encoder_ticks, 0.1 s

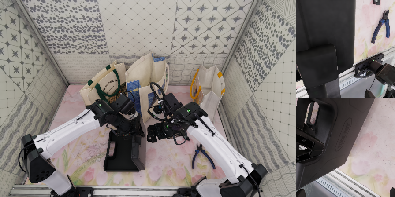R joints 36 77 85 -80 -18 16, 191 -107 247, 5 42 -90, 37 -85 -38, 94. L joints -47 95 91 -63 23 -49, 212 -18 213, -6 -54 -84, -3 -84 54, 45. Camera -112 -74 885, 63 2 -77, 1 -100 -1
2453,2925,3021,1139,1847,2234,94,1509,3132,3085,1331,2309,1488,45

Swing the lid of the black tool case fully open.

2440,2940,3036,1113,1836,2282,95,1488,3160,3127,1319,2244,1446,44
